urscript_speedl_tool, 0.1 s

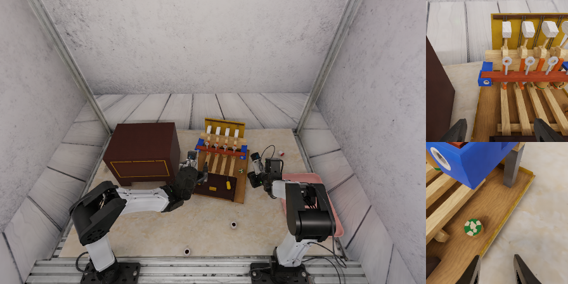R 186 827 533, -29 68 67, 92 2 38, 38. L -74 722 522, 20 28 94, 98 -1 -21, 72. Camera 881, -1 74 67, 100 1 0

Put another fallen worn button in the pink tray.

speedl(in_tool([-0.024, -0.016, 0.025, 0.01, 0.07, -0.06]), a=5) # right
rq_move(150) # right
speedl(in_tool([0.000, 0.000, 0.000, 0.00, 0.00, 0.00]), a=5) # left
rq_move(55) # left
